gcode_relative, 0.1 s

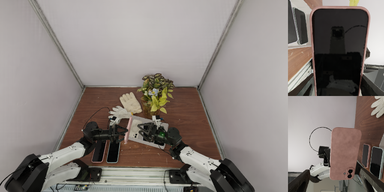R 199 -35 223, 33 95 0, 5 -1 -100, 85. L 182 50 199, 10 -99 -7, 2 -7 100, 74. Camera -111 -77 880, 65 3 -76, 2 -100 -2

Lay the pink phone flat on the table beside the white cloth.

T1 G91 G1 X1.2 Y0.6 Z0.1 A-2.5 B0.1 C0.0 S85.2
T2 G91 G1 X11.2 Y9.5 Z-1.0 A3.8 B-0.4 C0.4 S33.4
